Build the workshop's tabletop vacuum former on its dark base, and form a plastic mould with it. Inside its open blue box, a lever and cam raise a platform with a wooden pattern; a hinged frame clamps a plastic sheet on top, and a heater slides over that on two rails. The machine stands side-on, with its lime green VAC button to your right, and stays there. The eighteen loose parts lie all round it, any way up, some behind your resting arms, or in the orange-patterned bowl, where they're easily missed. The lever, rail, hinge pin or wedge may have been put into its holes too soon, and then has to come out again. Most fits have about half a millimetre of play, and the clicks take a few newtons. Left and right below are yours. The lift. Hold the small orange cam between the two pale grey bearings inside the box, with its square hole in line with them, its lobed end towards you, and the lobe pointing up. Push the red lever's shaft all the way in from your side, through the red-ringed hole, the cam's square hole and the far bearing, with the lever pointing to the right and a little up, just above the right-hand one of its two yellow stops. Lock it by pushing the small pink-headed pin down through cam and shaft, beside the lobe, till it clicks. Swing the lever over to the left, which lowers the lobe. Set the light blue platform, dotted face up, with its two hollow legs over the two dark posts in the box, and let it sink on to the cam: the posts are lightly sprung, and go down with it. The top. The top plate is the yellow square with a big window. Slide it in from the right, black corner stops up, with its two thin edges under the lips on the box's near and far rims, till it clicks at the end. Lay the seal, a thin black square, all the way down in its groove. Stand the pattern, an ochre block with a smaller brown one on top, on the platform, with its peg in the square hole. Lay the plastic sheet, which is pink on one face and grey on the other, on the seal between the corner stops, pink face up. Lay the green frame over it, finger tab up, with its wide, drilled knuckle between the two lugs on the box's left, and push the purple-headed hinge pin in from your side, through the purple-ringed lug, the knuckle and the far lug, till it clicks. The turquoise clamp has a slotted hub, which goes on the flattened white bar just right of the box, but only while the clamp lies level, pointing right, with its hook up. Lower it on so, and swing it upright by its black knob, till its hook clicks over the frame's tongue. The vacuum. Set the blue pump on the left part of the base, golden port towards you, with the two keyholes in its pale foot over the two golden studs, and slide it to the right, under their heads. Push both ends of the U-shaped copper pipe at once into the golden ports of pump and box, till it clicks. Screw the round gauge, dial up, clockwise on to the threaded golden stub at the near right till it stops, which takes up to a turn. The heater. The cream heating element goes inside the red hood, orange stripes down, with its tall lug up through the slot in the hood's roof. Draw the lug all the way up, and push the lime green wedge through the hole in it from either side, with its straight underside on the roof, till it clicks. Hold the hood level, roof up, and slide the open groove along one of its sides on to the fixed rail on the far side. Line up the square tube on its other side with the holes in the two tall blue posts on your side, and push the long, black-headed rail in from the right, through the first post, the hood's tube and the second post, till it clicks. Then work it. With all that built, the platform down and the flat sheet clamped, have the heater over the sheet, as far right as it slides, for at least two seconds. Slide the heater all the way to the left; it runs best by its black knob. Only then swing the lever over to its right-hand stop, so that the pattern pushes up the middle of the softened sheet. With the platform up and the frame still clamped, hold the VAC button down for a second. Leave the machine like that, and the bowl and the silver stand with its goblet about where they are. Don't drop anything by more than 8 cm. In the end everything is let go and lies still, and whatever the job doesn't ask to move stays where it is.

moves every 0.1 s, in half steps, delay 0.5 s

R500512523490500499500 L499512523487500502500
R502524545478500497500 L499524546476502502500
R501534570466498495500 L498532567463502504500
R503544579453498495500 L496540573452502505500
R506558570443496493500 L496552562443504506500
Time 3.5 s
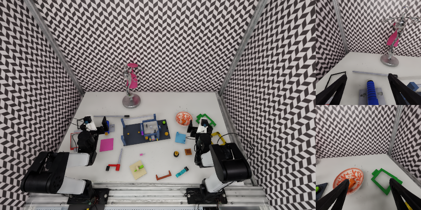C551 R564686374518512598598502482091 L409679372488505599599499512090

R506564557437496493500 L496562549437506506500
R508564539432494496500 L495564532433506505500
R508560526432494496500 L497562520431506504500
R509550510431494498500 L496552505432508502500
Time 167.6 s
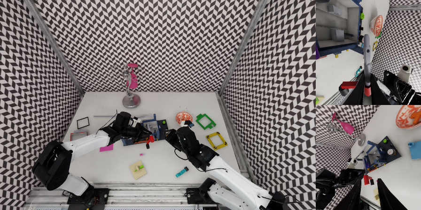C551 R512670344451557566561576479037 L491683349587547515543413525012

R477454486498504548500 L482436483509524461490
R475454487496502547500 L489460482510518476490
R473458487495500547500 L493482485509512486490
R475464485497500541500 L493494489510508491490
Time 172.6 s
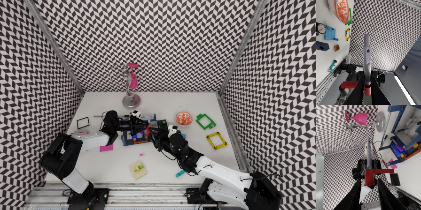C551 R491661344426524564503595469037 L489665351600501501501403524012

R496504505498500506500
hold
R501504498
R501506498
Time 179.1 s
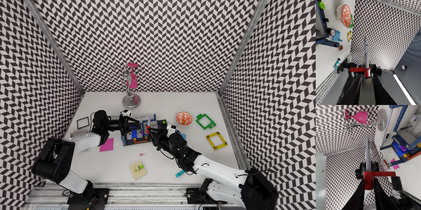C551 R489661345425521563500595469021 L476664353600501504500403523024

L501506492496504501500
L500506494
L499504496
L501502498
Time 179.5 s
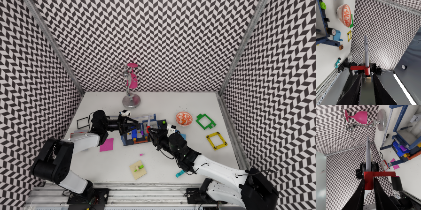C551 R489661345425521563500595469021 L474664352600501503500403522024

hold
hold
hold
R491522484494500492490 L496504524506488506500
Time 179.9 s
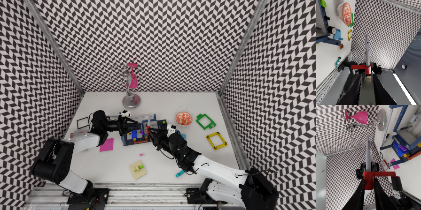C551 R489661345425521563500595469021 L474664352600501502501403523024

R480542466489500483490 L492504548513476511500
R474562447484500473490 L489504562518468515500
R478576440483502464490 L486496571526466517500
R490576448483506463490 L486496565525468519500
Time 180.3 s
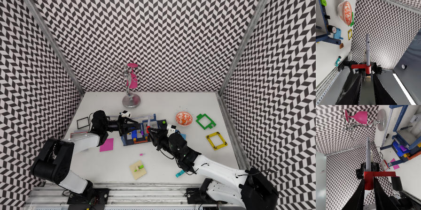C551 R489661345425521563500595469021 L474665351600501501501403524024

R500578451487508458490 L480502565526468524500
R504578451491508452490 L476508564528466529500
R505560466494508462490 L477506554523472525500
R510558476498508457490 L474508550524474529500
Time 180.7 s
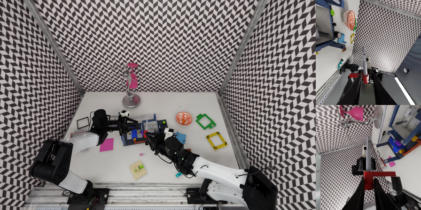C551 R485666339425527561507594466021 L473667355599506509504403523024

R514558484500506451490 L467510552526474536500
R512560483502502444490 L461510552527474543500
R515562486504500438490 L454512548528476548500
R522564493507498437490 L451518538524480553500
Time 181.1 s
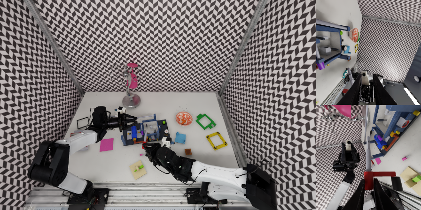C551 R483676328431543558525590463021 L471668362596515523511402516024

R525562496507496435490 L447524532524482555500
R528558497508494433490 L444524523520486558500
R527554496508494433490 L439524517520490560500
R530550493508492433490 L437520510517494561500
